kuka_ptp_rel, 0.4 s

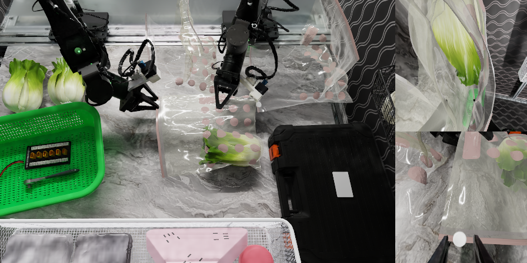R joints 28 107 59 -10 -40 -62, 314 -10 71, 6 77 -64, 97 11 23, 31. L joints -23 93 10 63 -4 -89, 330 182 75, 90 -29 -34, 31 -15 94, 36. Camera 677 113 716, -38 0 -92, 1 100 0

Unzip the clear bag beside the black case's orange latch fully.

R: PTP_REL {A1 -0.03, A2 0.03, A3 0.11, A4 0.03, A5 -0.02, A6 -0.03}
R: GRIP(17.1)
L: GRIP(30.8)
